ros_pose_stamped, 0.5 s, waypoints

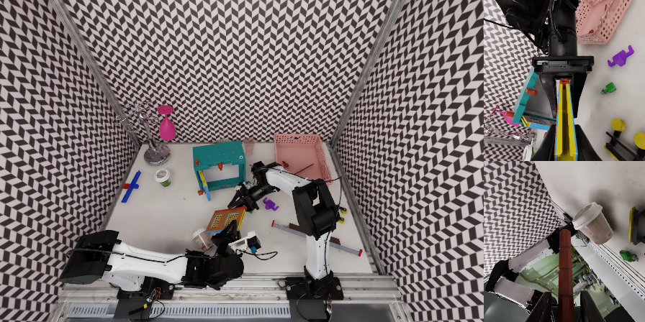R 245 -8 150, -44 84 -31, -31 -47 -83, 29. L 163 -21 187, 94 -28 -20, -31 -46 -83, 14. Camera -119 -55 878, 64 1 -77, 0 -100 -1
right_pose: {position: {x: 0.2453, y: -0.0083, z: 0.1501}, orientation: {x: -0.809, y: 0.012, z: 0.280, w: 0.517}}
right_gripper: {position: 0.0286}
left_pose: {position: {x: 0.1632, y: -0.0212, z: 0.1867}, orientation: {x: -0.617, y: 0.468, z: -0.591, w: 0.224}}
left_gripper: {position: 0.0138}

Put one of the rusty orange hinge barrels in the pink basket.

right_pose: {position: {x: 0.2453, y: -0.0083, z: 0.1501}, orientation: {x: -0.808, y: 0.011, z: 0.281, w: 0.517}}
right_gripper: {position: 0.0162}
left_pose: {position: {x: 0.1631, y: -0.0212, z: 0.1865}, orientation: {x: -0.617, y: 0.468, z: -0.591, w: 0.225}}
left_gripper: {position: 0.0000}
